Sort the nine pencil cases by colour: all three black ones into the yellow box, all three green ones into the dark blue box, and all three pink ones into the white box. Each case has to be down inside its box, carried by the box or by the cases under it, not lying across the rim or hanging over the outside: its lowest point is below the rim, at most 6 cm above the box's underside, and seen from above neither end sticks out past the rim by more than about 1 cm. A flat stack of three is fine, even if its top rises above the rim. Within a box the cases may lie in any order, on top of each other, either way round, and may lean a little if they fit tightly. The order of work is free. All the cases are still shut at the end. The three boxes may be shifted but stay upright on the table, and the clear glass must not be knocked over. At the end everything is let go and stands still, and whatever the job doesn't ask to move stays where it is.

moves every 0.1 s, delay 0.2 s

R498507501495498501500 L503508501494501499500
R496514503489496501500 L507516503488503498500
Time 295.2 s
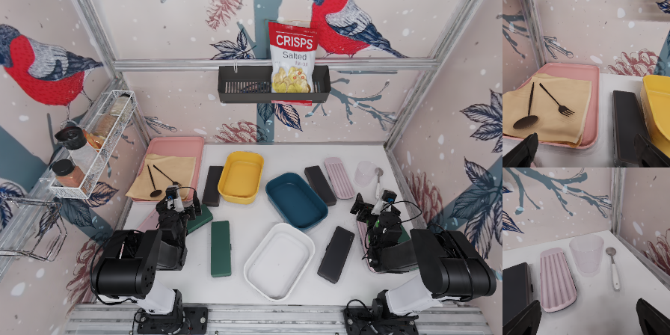C550 R609687375524517595596508474093 L437685377487516598599501513093

R491522504481493502500 L509523505480504497500
R489524505476491503500 L511524507476504496500
R486528506470488504500 L515527508469505495500
R485536504464487505500 L518533506463506495500
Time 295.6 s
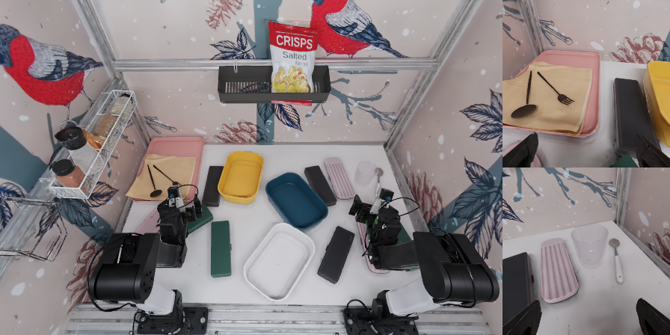C550 R608690376520527594597507477093 L437690378488528595599502512093

R484534504461486504500 L518531507460507495500
R483529503460486503500 L518527505459507495500
R483526503458486502500 L519527505457507496500
R483527502456485501500 L520528503455508496500
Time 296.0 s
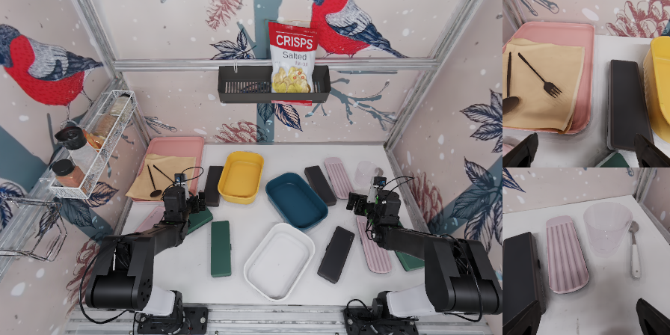C550 R604693382509551585599506486093 L441693384493554584600502507093

R484527500456486499500 L519526505457507497494
R486525499457486498500 L517521506460507498494
R487522499461487497495 L515517507468506499500
R486519501464488497495 L513513509474505499500
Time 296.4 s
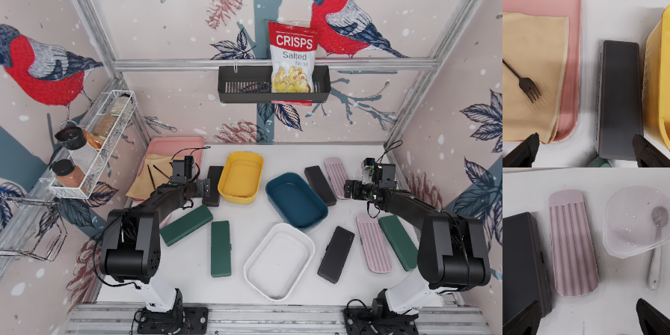C550 R602695392500577564600503496093 L446696394499580560600501500089

R487516502471490497500 L510509507484504499500
R489513504476492497500 L508505510491503499500
R492510502484494498500 L506503502495502499500
R495508503490496498500 L506502501496502499500
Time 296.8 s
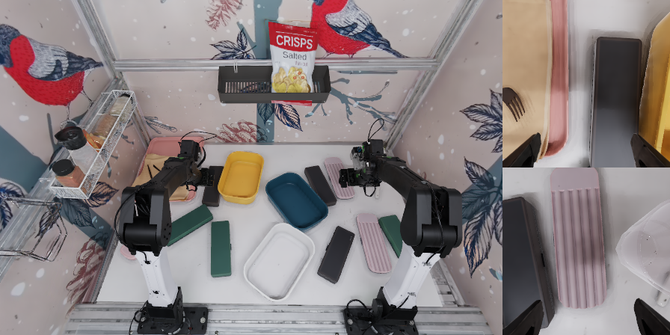C550 R599697401497591541600501505089 L448698401501590543600500497088

R496507497493497499500 L505501499497502499500
R497506495494498499500 L505501500
R497505494495498499500 L505501500
R497504494496498499500 L505501500
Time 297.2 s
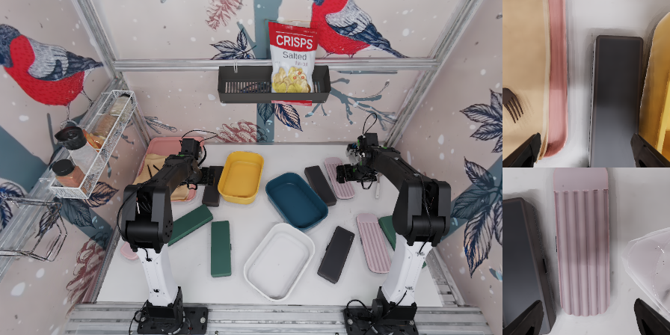C550 R598698404496594535600501508089 L449699402501591541600500496088

R497505495496498499500 L505501500
R497504495496498499500 L503501500
R498504496497498499500
R499503497
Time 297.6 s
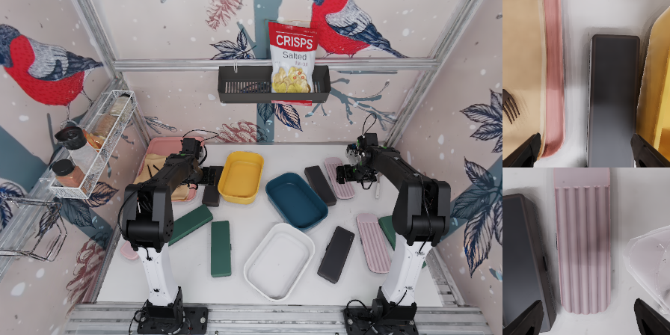C550 R597699403496594534600501509089 L450699402502592540600500495088

R500502498
hold
hold
hold
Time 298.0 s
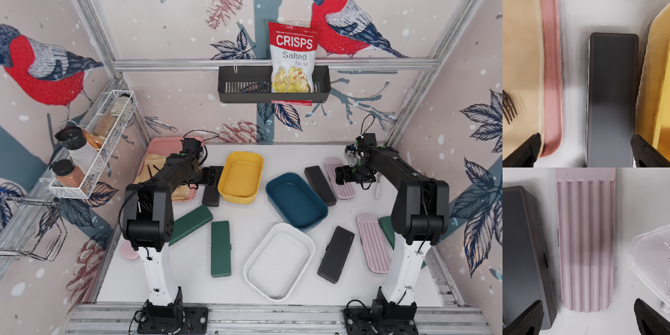C550 R597699402496595532599500510089 L450699401503592539600499495088

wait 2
R498511501 L502509499
R497522501501499501500 L505519498500502500500
R497531501 L504525497
R498537499 L503531494
R499534500500499500500 L500527494498498501500
R499531501 L499520495499496501500
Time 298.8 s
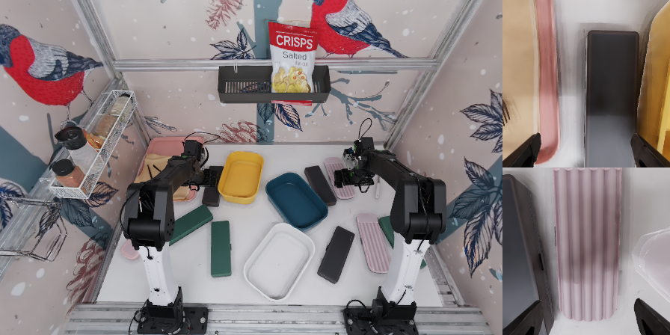C550 R597705402496595531599500511089 L451703401503592540600499493088

R499523500501500500500 L508510498500496501500
R500519498500500501500 L518504498501496501500
R500512498500500501494 L524501499501497501500
R500507497499500501494 L525500499
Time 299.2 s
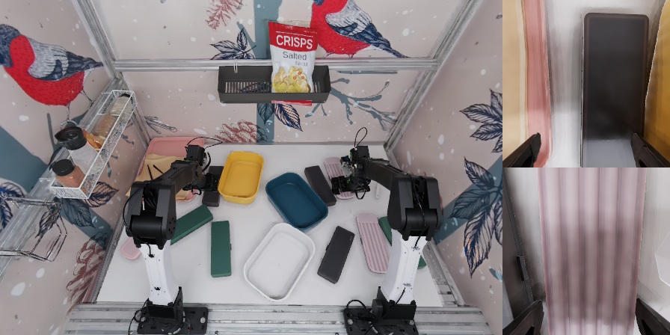C550 R596715401496596529599500511089 L453707401503592538600499494088

R500506496499500501488 L514500500501497500500
R500506495499500501488 L504500501501497500500
R501495490498499502488 L491504500500497501500
R503485485497497503488 L483507499500498501500
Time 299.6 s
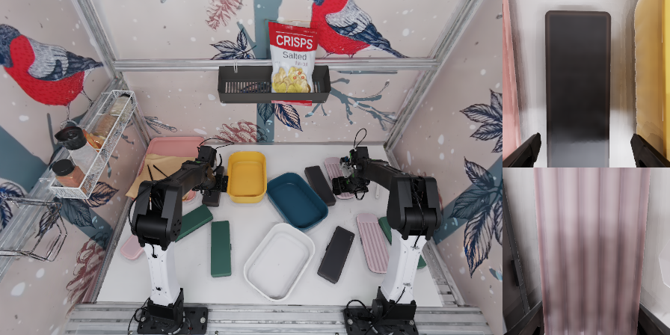C550 R596715401496595530599500511077 L461707400504592539600499492088

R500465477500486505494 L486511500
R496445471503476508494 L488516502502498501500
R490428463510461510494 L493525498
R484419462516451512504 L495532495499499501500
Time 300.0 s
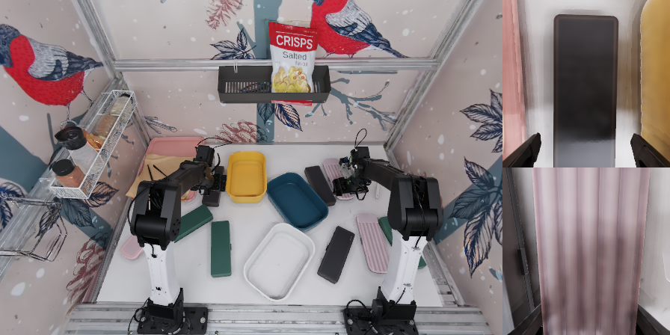C550 R596713398493596527598502518075 L459708401504592540600499494088

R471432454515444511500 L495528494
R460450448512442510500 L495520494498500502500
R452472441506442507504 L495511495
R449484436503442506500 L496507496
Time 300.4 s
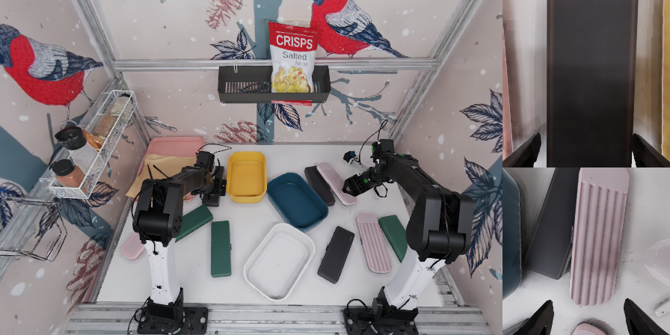C550 R593691389474591533581502558069 L458715400503592538600499494088

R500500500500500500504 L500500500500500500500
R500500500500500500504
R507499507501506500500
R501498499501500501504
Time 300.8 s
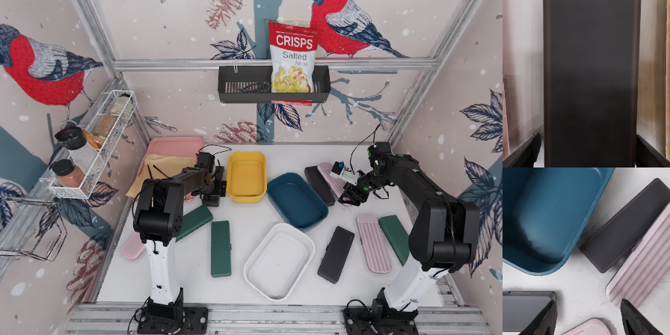C550 R584688379462590522553502585061 L458716400503592538600499493088

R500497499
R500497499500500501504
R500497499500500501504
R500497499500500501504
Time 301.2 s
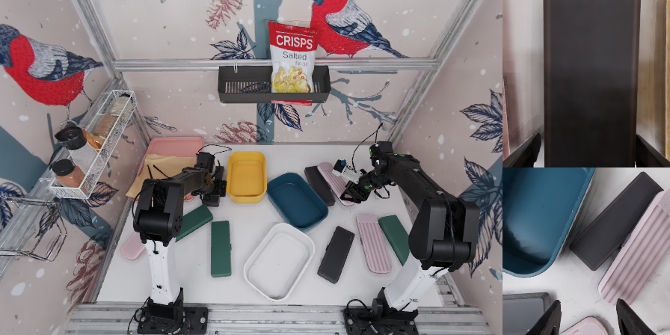C550 R585688380463590523556501583054 L458716400503592538600499493088

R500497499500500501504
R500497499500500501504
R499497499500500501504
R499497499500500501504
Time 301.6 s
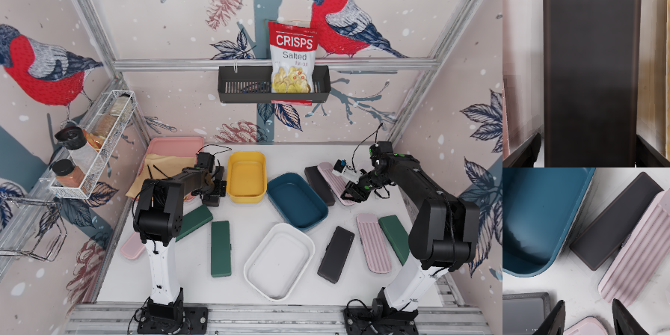C550 R585688380463590523556501583045 L458716400503592538600499493088

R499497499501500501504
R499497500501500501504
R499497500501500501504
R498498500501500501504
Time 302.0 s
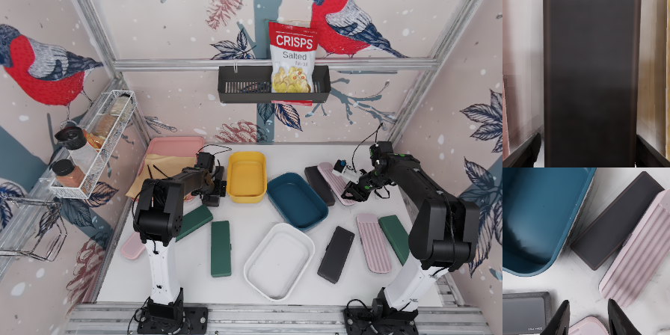C550 R585688380463590523556502583037 L458716400503592538600499493088

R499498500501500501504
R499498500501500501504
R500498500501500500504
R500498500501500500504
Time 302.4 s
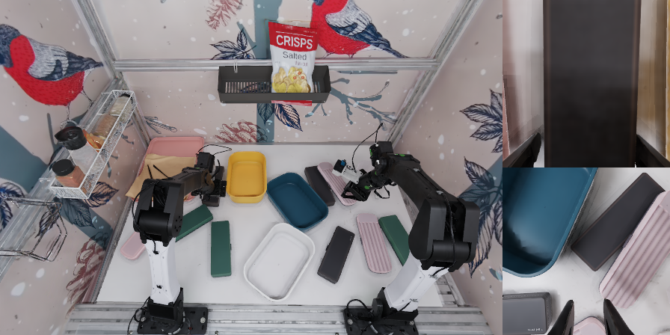C550 R585688380462590523556502583028 L458716400503592538600499493088

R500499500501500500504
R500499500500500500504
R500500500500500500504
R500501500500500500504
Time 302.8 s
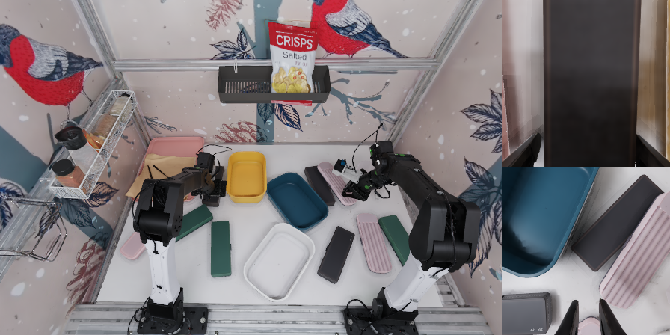C550 R585687380462590523556502583020 L458716400503592538600499493088

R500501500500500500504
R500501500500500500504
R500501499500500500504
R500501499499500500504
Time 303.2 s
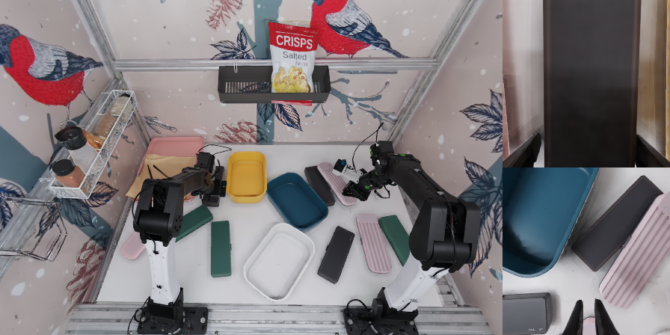C550 R585687380462589524556502583011 L458716400503592538600499493088

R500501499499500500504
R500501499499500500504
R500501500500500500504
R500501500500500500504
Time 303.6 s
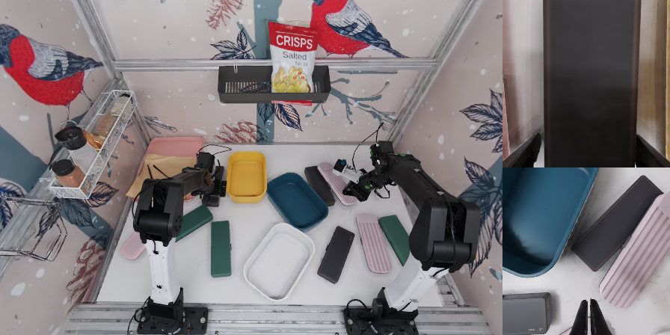C550 R585687380462589524556502583003 L458716400503592538600499493088

R500501500500500500504
hold
R506502506497507500540 L498498502502499500500
R511502512494513501540 L496495503505497501500
R519506528491525504540 L497496503504498501494
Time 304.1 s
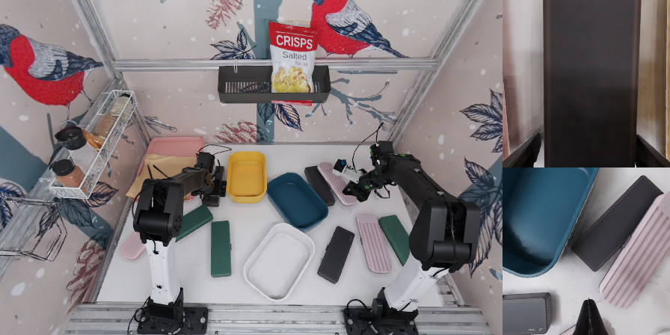C550 R585687380462589524556502583008 L458716400503592538600499493088

R526512541489535506540 L497496501503498500494
R529526548488540509540 L498494502503498500488
R529536550489541510526 L498494502503498500488
R520547538492530507511 L496486500501499500488
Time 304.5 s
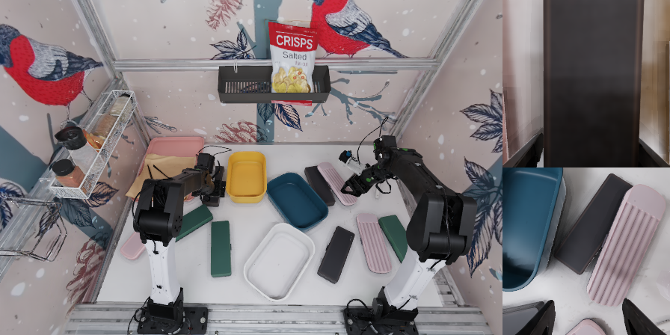C550 R590687388463589527572509569074 L458716400503592539600500493080

R511553525496519504500 L494478499498500501488
R501548510497509502500 L491460497497500501488
R497545500497504500500 L489444496496500501488
R497535499497502500500 L494423498500498501494
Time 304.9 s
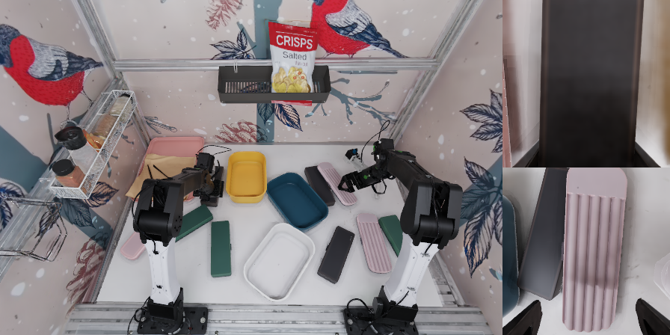C550 R595700397465589529587520546092 L458715399502593537600500494069

R497527498497502499500 L500406499503497501494
R498520499497501499494 L514408504506496501494
R498516499496501499494 L522420506507495501504
R499514499496501499491 L542449505506495501500
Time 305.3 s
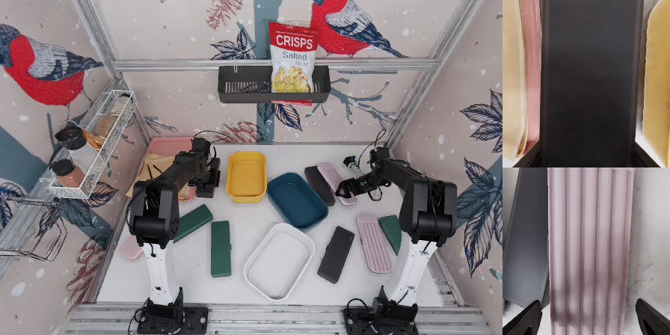C550 R595708396464589528588521543091 L456697401501594535600500496068

R499514499496501499495 L555472505504495500500
R499514499496501499488 L563498506502494500500
R499514499497501499488 L566519508500494500500
R500503492496499500488 L555528506499494501500
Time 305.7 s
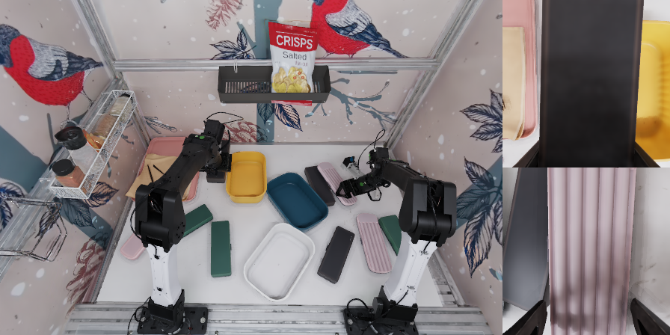C550 R595708396464589528588522543080 L472681404502591542600499496069

R502492485495497501488 L544526505499495500500
R500473471497489503494 L526512507502495500500
R498455459500482505494 L516501509504496500500
R486439445506468506494 L505492510505496500500
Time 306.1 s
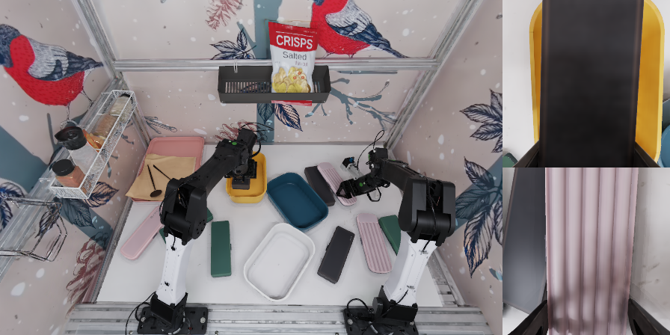C550 R594709395464589526587523543075 L492693404502593536600499495069

R476427439514456507504 L502490510505497500500
R461436438515448505500 L499490509504497501500
R453451438513445503500 L499491508504498501500
R443470439511443500500 L499493507504498501500
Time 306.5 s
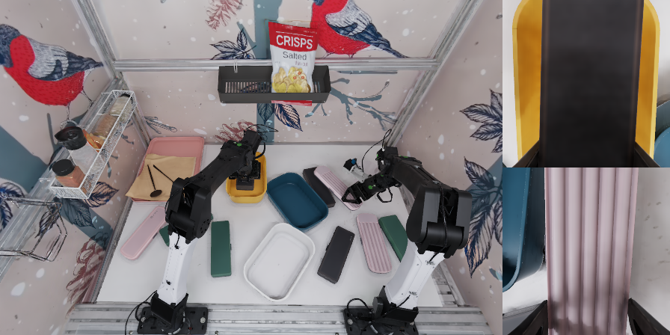C550 R591695382456588518571522567075 L494694404502593537600499497069

R439481439509443499500 L498493505503498501500
R438487441510444500500 L499494505503498501500
R440490444511445500500 L499494505503499500500
R441495445511445501500 L500496503
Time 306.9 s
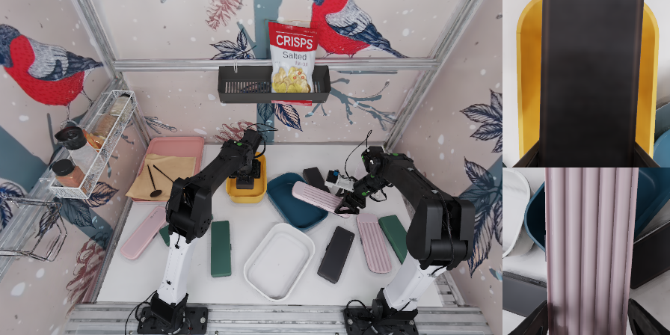C550 R573687366451587500523512596075 L494693405501593538600499498069

R442498445510446501500 L500498501
R444502445508447501500 L501498501
R446504446507449501500
R455507453504456501500
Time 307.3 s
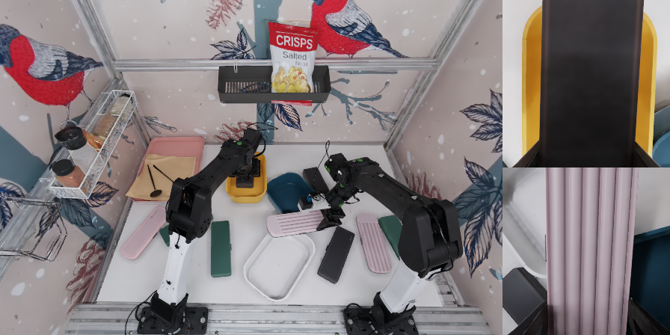C550 R550688350456588482466502594075 L494693406501592539600500499069

R462509461502463500500
R476505476501475500500
R486500486500485500500
R497496493500492500500
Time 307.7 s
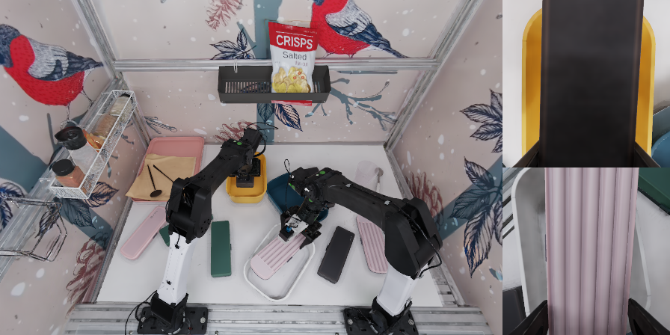C550 R532691336467589467427498568075 L494692407501592540600499499069

R502494496499496499500
R504494496
R504494496
R505495495
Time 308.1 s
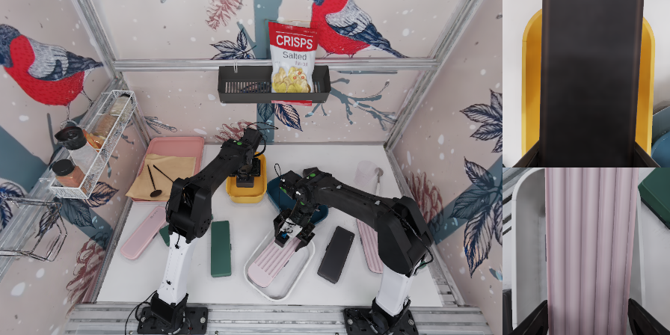C550 R529692334469589466421496562075 L494692407501592540600499499069

R505495495
R504496496
R503496497
R502498498
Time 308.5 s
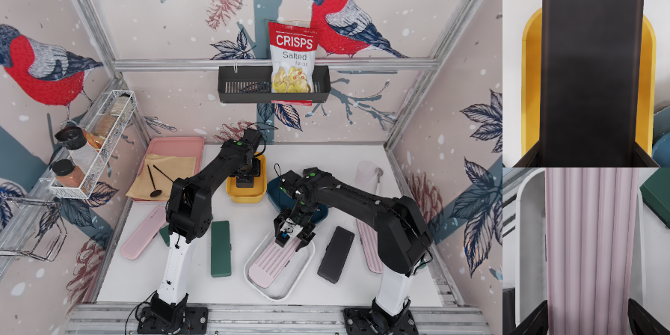C550 R529692334470589465421498561075 L494693406501592540600500499069

hold
hold
hold
hold
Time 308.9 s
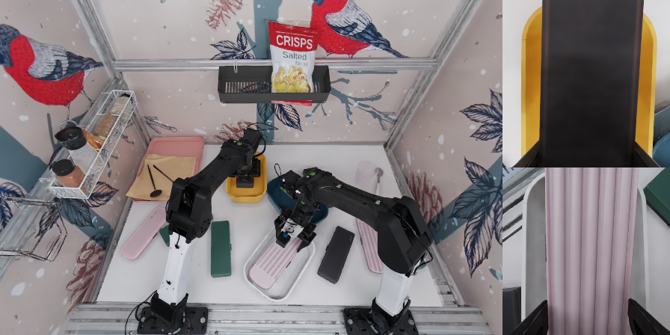C550 R530691333471589464420499560075 L494693406501592540600500499069

R503498502500498500500 L504511502502498500500
R507498504500496500500 L507524504503497500500
R505509507501497500500 L508533504503497500500
R502522509502498501500 L508535505504498500500
R505532512502500499500 L506537506503498500500
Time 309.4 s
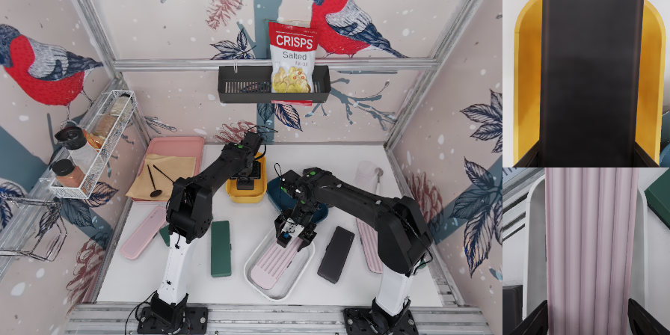C550 R530690333472589463418498558075 L494697406500592539600500500069

R509537515 L503542505
R506538514503501498500 L501542504
R502538511504502498500 L500546501499499502500
R498533506508502496500 L499542500498499503500
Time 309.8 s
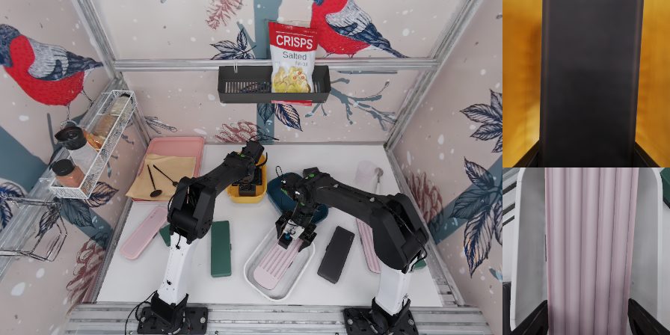C550 R532697335473589464418499557075 L496705405501591542600498501069

R496529505512503495500 L499537499497499503500
R495524501513503493500 L498528498497499503525
R495520498513503493500 L498522497497499503525
R496510499509503496519 L498520497497499503516
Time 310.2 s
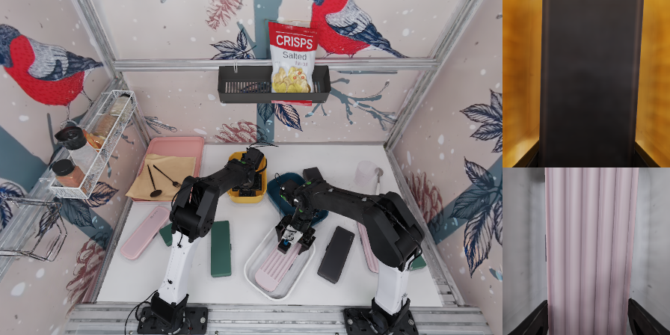C550 R533707336478592469418500557075 L496713405501591541600499501073

R498501499504502500519 L498521496496500503500
R499498501502502501512 L498505494495501503500
R500498501502502501500 L499489492495503504500
R500486499500504501500 L500470487494506503500
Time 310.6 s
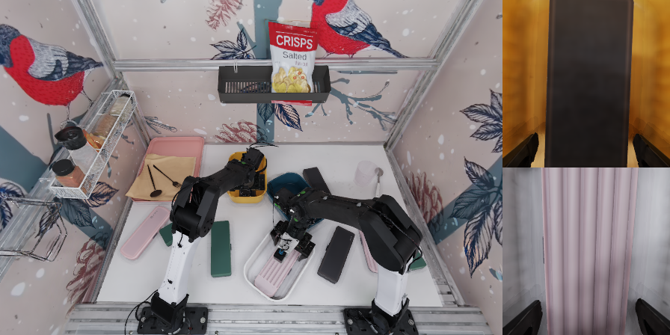C550 R532711334483595474418501557092 L496713405501591542600499501092

R500473496498505500500 L502451485494509502500
R495458495497515501500 L502435480497516500500
R489446495498524503500 L501426477500522499500
R483451492498539504500 L497435473506528497500
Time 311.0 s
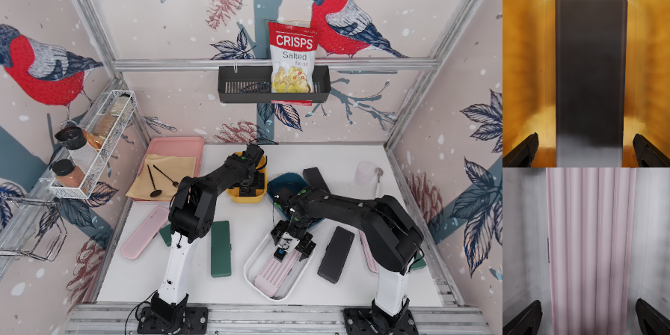C550 R532708333483595473419502559092 L495706403500593538600501497092

R479459490498550505500 L494449472511531496500
R472470493498558507500 L482476467511533496500
R467478498498562509500 L473491470513534495500
R461487507500565509500 L460504469514536494500
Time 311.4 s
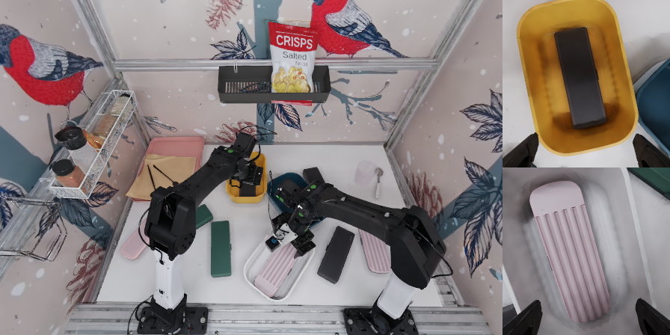C550 R527693332472594482443498582092 L493684394514589544596499473092

R457493515502567510500 L453508467515538493500
R453493521504568512500 L449510465516539492500
R450491526505569514500 L449511464517539491500
R449493528507568515500 L449515464516536491500
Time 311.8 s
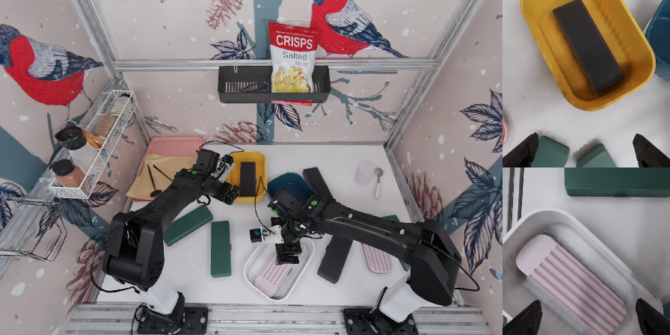C550 R518690328464593500496498600092 L474687380530585544585497448092

R448498529507568514500 L449518464514534491500
R449503528507567512500 L457518470511528493500
R452505526508566511500 L466519474507523495500
R455506524508563509500 L481520481502517496500
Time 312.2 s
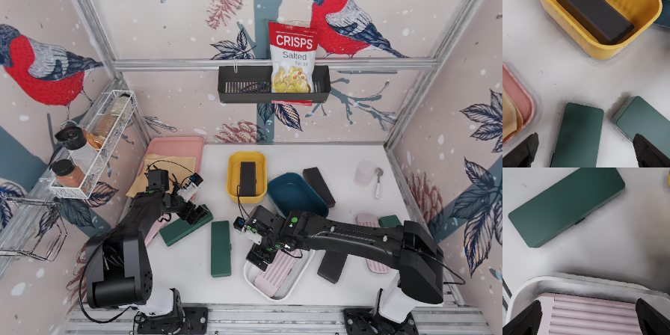C550 R504691330468592524551495586092 L449692369544577545571500430092

R459508521508559507500 L491519487498512496500
R464509518507550505500 L500511492498508496500
R470510515506543504500 L504505496499506495500
R478508512505532503500 L506502498499504495500
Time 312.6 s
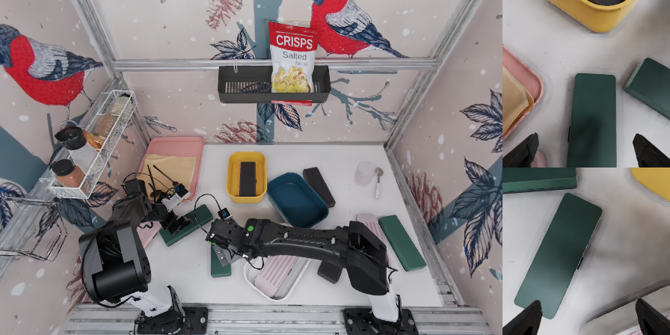C550 R486694334482589542588496547092 L439698365549577542562504422092

R484507510504524503500 L506501499499503494500
R488506509504516503500 L506501499498502494500
R486506509504512504500 L506501499498502494500
R489506508505508503500 L505501500498501495500
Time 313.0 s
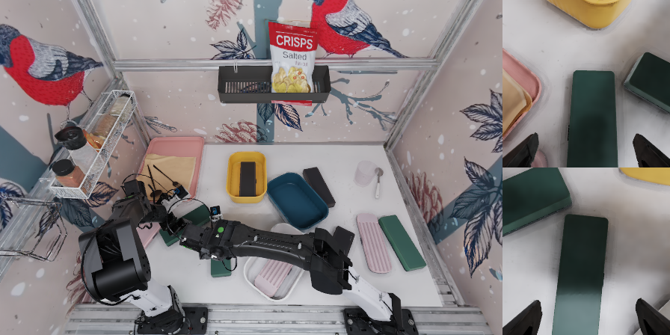C550 R476696337492588546598499519092 L439698364549577541560505420092

R493505507505506502500 L503500500499501496500
R497505506505504500500 L501499501
R497503506505503501500
R495503507505503501500
